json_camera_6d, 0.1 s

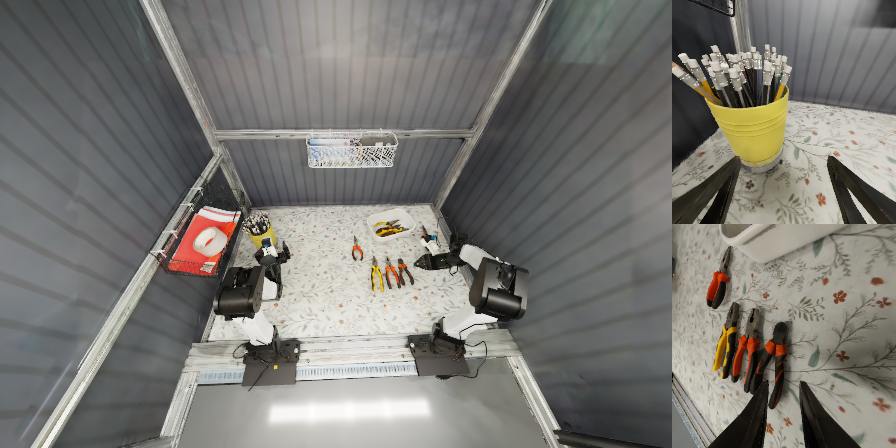R 377 181 907, -53 28 80, 84 7 54, 29. L -288 100 915, -25 -63 73, 96 -22 14, 89. Camera 884, 0 -64 -77
{"right": {"position": [0.377, 0.181, 0.907], "rotation": [-0.098, -0.957, 0.273, 0.840, 0.068, 0.539], "gripper": 0.029}, "left": {"position": [-0.288, 0.100, 0.915], "rotation": [-0.075, -0.741, -0.667, 0.965, -0.222, 0.139], "gripper": 0.089}}

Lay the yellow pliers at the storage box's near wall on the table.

{"right": {"position": [0.371, 0.161, 0.877], "rotation": [0.073, -0.936, 0.346, 0.898, 0.212, 0.386], "gripper": 0.030}, "left": {"position": [-0.288, 0.100, 0.914], "rotation": [-0.075, -0.741, -0.668, 0.965, -0.222, 0.139], "gripper": 0.089}}
